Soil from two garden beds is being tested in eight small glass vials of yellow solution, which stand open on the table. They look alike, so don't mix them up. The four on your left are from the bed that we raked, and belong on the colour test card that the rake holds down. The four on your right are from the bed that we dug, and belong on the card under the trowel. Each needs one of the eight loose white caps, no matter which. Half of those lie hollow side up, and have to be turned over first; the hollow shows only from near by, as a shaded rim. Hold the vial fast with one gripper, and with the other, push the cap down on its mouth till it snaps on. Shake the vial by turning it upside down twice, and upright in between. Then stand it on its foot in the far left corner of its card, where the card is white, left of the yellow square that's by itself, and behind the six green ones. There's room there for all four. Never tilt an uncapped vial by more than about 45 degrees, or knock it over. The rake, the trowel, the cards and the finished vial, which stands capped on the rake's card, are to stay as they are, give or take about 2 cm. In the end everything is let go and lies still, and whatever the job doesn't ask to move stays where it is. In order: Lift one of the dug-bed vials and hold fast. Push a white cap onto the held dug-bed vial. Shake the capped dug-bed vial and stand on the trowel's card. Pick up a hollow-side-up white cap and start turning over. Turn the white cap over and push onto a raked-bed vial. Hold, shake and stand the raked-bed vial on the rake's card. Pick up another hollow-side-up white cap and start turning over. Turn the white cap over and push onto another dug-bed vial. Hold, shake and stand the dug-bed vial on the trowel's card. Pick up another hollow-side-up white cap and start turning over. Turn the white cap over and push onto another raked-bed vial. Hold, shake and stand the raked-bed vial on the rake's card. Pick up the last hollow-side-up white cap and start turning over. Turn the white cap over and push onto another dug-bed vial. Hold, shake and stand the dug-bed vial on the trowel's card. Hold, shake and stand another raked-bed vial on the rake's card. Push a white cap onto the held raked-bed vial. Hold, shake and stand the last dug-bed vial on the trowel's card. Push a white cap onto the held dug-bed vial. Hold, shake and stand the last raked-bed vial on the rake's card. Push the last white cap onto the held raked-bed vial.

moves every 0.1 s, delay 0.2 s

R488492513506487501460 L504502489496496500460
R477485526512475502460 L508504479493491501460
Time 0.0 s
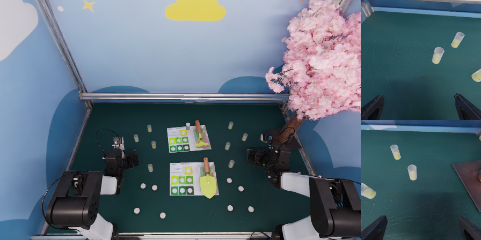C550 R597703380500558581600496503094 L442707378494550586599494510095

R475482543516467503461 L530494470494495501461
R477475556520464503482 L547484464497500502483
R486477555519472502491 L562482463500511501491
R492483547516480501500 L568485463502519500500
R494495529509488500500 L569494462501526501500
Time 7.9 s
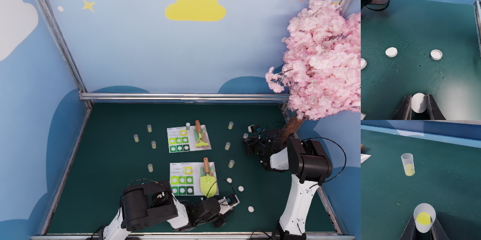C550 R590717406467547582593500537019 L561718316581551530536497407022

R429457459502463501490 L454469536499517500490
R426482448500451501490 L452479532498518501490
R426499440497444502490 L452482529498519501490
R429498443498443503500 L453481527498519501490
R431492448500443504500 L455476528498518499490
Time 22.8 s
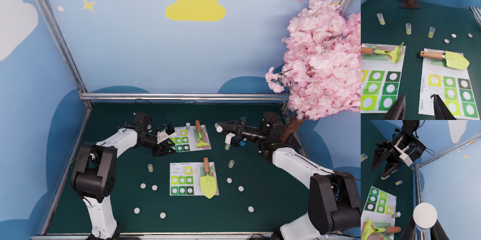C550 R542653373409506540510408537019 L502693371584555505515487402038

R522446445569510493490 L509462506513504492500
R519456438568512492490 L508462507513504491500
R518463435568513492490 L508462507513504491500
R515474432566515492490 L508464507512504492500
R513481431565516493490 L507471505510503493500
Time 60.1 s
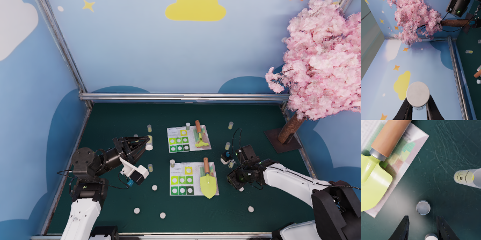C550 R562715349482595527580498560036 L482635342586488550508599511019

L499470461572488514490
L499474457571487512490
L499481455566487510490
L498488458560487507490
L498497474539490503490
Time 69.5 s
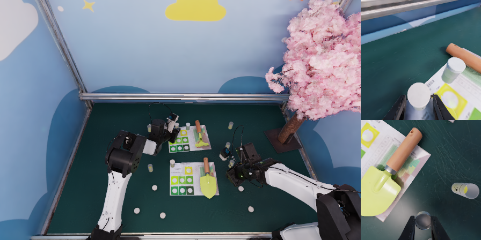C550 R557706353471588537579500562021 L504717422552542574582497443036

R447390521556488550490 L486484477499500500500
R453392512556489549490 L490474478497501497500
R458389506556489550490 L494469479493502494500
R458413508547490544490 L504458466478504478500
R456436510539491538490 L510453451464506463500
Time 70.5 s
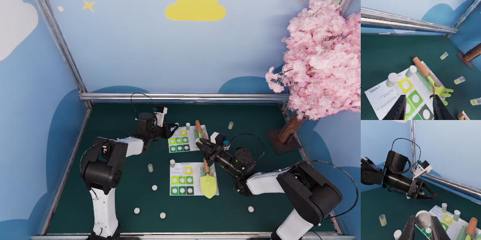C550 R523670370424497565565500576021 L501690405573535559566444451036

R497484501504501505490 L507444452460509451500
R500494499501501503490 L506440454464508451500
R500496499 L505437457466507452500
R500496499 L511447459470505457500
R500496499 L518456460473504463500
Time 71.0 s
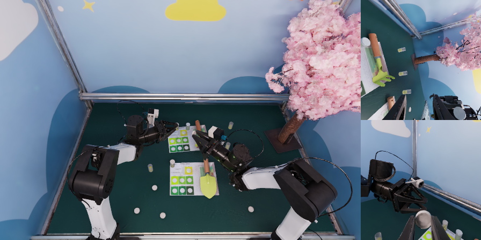C550 R520662372424487564565497576021 L502673390590509543516402488036

R500496499 L527474468483503478500
R500498499 L531488477492501491500
R500499500 L525493486498500498500
L519496489500500500500
L509498493
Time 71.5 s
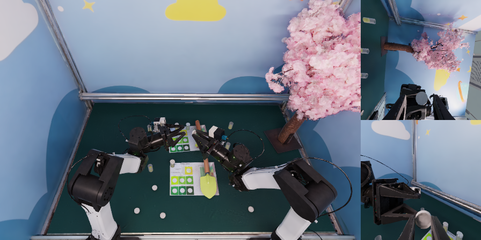C550 R520660372425485564565498576021 L511664379592490538484402513036

L503500496
L500500498
L500500498
L500500498
L500500497
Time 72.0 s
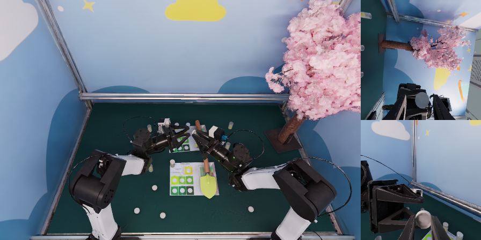C550 R520660372425485564565498576021 L514663377592489538483402513036

L500501497
L500503498
L500505499
L500506499
L500504499
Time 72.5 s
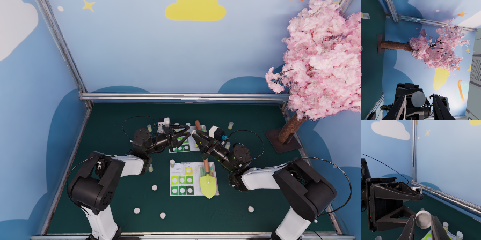C550 R520661372425485564565498576021 L514662377592489538483402512036

hold
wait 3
L505497501499500500500
L509496502499499500500
L511494500
L511490499
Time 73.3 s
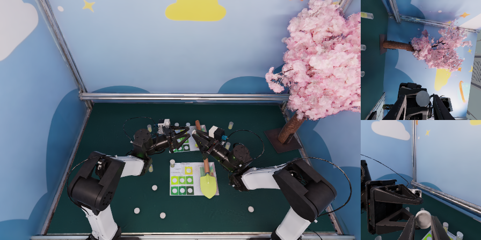C550 R520661372425485564565498576021 L515664376592491538485402514036

L508488499502500499500
L506487499503500499500
L504488499503501499500
L504488499503501499500
L504488499503502499500
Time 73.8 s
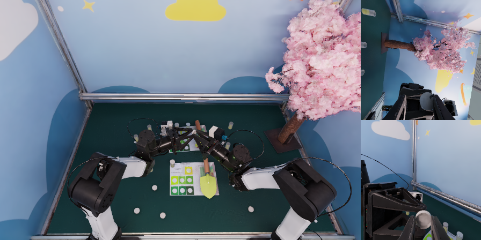C550 R520660372425485564565498576021 L518664375591493540485402516036

L504488499504502498500
L504488498504502498500
L504488499504502498500
L503488499504502498500
L503489499503502499500
L503492497503502499500
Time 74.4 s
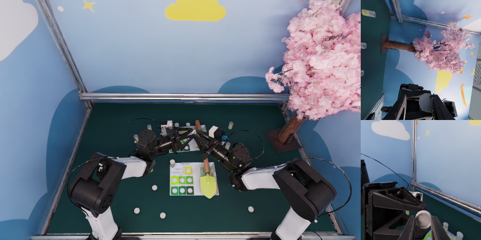C550 R520660372425485564565498576021 L518664376591493540485402516036

L500496498
L497500500
L497502502
L497503502
L498503501
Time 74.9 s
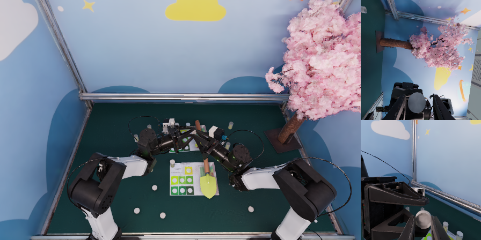C550 R520661372425485564565498576021 L520660374592490537484402513036

L498503501
L499503501
L499503501
L499503501
L499503501
L499503501
L499503501
L499503500
L499503500
L500503500
L500502500
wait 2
L500501500499500500473
L499502501499500500473
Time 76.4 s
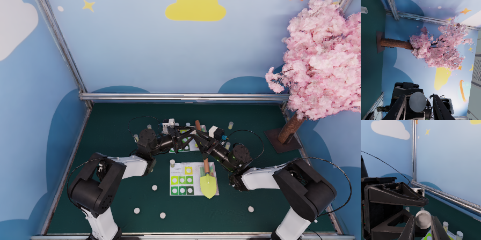C550 R520661372425485564565498576021 L519661374592490538484402513036

L499502501499500500485
L499501501500500500489
L499501501500500500489
L499501501500500500489
hold
L499501502
L499501502
L499501502
L499501502
L499501502
hold
R498507498498499498518 L501503500499500500490
R495513497497497497518 L502505499498501501490
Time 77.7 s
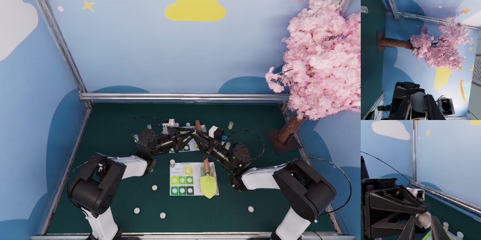C550 R520661372425485564565498576021 L519661374592490537484402513021

R497512496497497497513 L502504499
R499509494498497498500 L504504497
R508507487499497499500 L506503494499503500490
R515508481 L506502492499504500490
R522511475498497498500 L495506488505507503490
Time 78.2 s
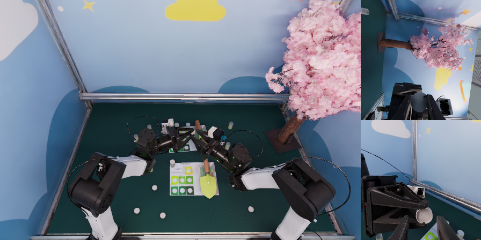C550 R520662371424487564564498577037 L519662375592490538485402513021

R526504475500498499500 L483511483510510507490
R539516476495501495500 L475524483527516516490
R549535476488504489500 L474532483543522524490
R558552480482508484500 L482536483551526527490
R558562483478510480500 L489542484550527529490
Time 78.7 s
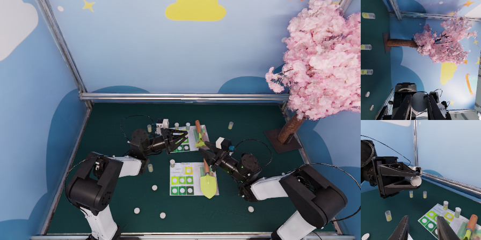C550 R530673363424498564564501576037 L511665374595494531494400500021

R557563487478510479500 L493537481550528528490
R556563487477510478500 L492535479551527528490
R553555491481510481500 L490530481555528530490
R549549493484510483500 L487525484561530532490
R537537497489508488500 L487520491564530534490
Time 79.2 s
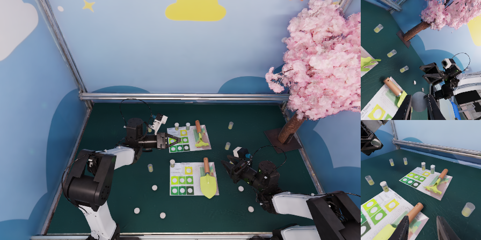C550 R555692360440530574578503562037 L506675372598513511517418446021

R527524501495506491500 L487519496567530535490
R513515505499503495500 L489517498560527533490
R506512507501502497500 L491515499553523530490
R502505506503502499500 L493512496540519524490
R502498505504501499500 L495510493525514518490
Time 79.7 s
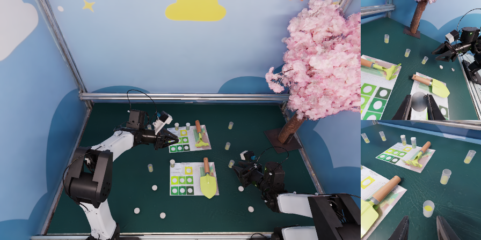C550 R568705361453547575585501553037 L504678374594534508520467408021

R502491505506501500500 L498510489509508510490
R503489505506501500500 L501506490500504505490
R502491504505501500500 L503502491497503502490
R502493503504501500500 L503500491496502501490
R502494502503501499500 L503500491495502501490
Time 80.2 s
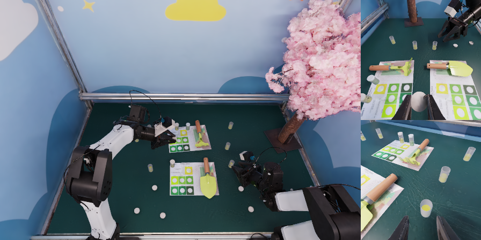C550 R568706362454547576585500552037 L502680375588547511512501401021

R501495502 L504500491495502501490
R501495501 L504500491494502501490
R501495501 L504500491494501501490
R501495501 L503500493495501501490
R500495501 L502500494496501500490
